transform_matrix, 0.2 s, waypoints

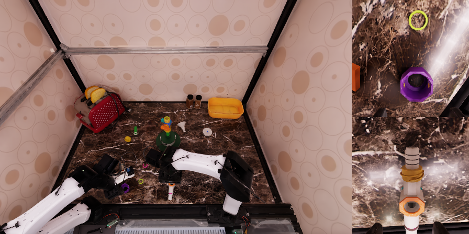R 136 -35 80, 0 0 -100, -11 -99 0, 49. L 112 211 70, 14 -23 -96, -87 -49 -1, 59. Camera -131 -52 878, 64 -1 -77, -1 -100 1
right matrix: 0.994 -0.107 -0.004 0.136 -0.107 -0.994 0.001 -0.035 -0.004 0.000 -1.000 0.080; gripper: 0.049
left matrix: 0.473 -0.870 0.136 0.112 -0.840 -0.493 -0.226 0.211 0.264 -0.007 -0.964 0.070; gripper: 0.059

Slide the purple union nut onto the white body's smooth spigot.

right matrix: 0.994 -0.105 0.002 0.139 -0.105 -0.994 0.006 -0.031 0.001 -0.006 -1.000 0.067
left matrix: 0.482 -0.865 0.143 0.122 -0.835 -0.502 -0.223 0.203 0.265 -0.012 -0.964 0.058
